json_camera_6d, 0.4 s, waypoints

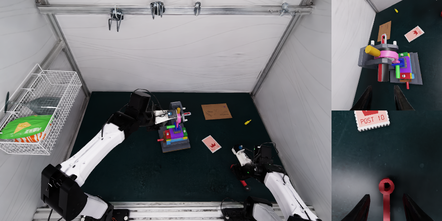R 353 285 855, -16 25 95, 94 -26 23, 52. L -7 31 767, 61 -1 80, 15 98 -10, 37. Camera 877, 1 -64 -77
{"right": {"position": [0.353, 0.285, 0.855], "rotation": [-0.309, -0.931, 0.193, 0.937, -0.263, 0.228], "gripper": 0.052}, "left": {"position": [-0.007, 0.031, 0.767], "rotation": [0.781, -0.182, -0.597, 0.152, 0.983, -0.101], "gripper": 0.037}}

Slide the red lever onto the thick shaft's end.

{"right": {"position": [0.346, 0.289, 0.882], "rotation": [-0.308, -0.934, 0.182, 0.936, -0.264, 0.231], "gripper": 0.053}, "left": {"position": [-0.008, 0.031, 0.767], "rotation": [0.781, -0.182, -0.597, 0.151, 0.983, -0.102], "gripper": 0.038}}
